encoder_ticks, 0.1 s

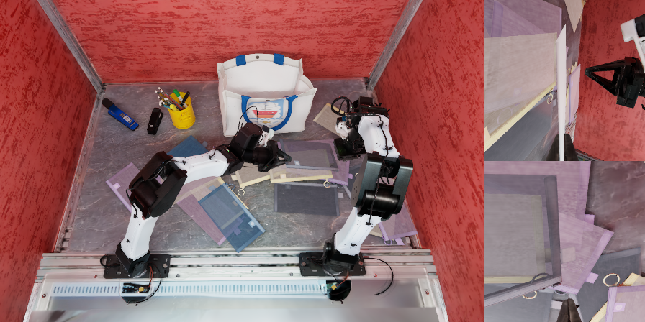R joints -12 105 82 -67 -1 -20, 332 -377 90, 1 0 -100, 12 -99 1, 0. L joints -47 123 81 12 33 -73, 321 -179 112, 9 -90 -42, 6 -42 91, 3. Camera -142 -30 982, 47 0 -88, -1 -100 -1
1909,3238,2979,1289,2033,1826,0,1510,3445,2973,2185,2426,1212,3

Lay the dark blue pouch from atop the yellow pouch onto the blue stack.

1909,3238,2979,1289,2033,1826,0,1510,3420,2977,2185,2428,1204,0
